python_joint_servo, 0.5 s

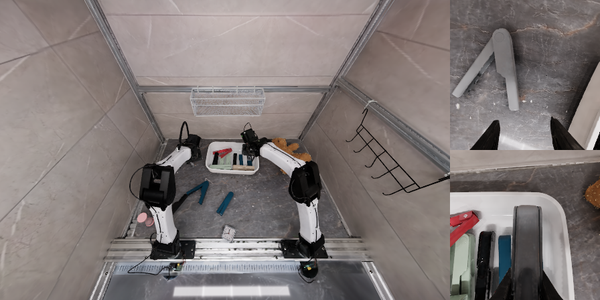R joints 29 125 109 -42 19 29, 506 -95 134, 58 -6 -81, -11 -99 -1, 26. L joints -9 115 87 -38 -14 -27, 476 268 95, 43 17 -89, 37 -93 0, 51. Camera -47 65 801, 64 0 -76, -1 -100 0
right.servo_j([0.513, 2.188, 1.898, -0.737, 0.340, 0.509])
right.gripper.move(0.026)
left.servo_j([-0.153, 2.003, 1.524, -0.669, -0.240, -0.477])
left.gripper.move(0.051)

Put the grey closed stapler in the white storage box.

right.servo_j([0.501, 2.272, 1.993, -0.775, 0.409, 0.586])
right.gripper.move(0.000)
left.servo_j([-0.138, 1.996, 1.489, -0.633, -0.287, -0.531])
left.gripper.move(0.052)
